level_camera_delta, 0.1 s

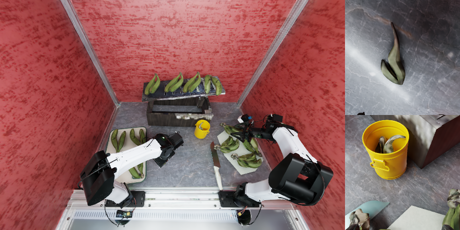R 385 608 380, -63 59 50, 62 0 78, 66. L -45 703 243, -7 99 13, 71 -5 71, 55. Camera 797, 1 77 63, 100 -1 0

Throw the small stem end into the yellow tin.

R500500500500500500501 L494505496497499503501
